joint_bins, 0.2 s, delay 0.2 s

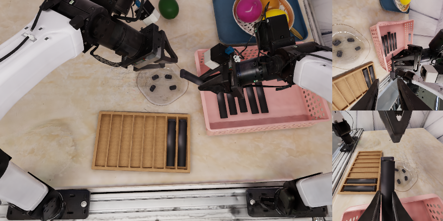R joints 14 91 56 -32 -56 -61, 286 -90 146, 2 86 -51, 100 -4 -3, 20. L joints -31 99 86 -48 37 -37, 308 6 209, 3 -71 -70, -8 -70 71, 32. Camera -5 16 710, 36 -2 -93, -1 -100 1

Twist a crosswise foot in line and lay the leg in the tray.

160 109 125 124 184 195 0 134 132 125 129 121 181 87
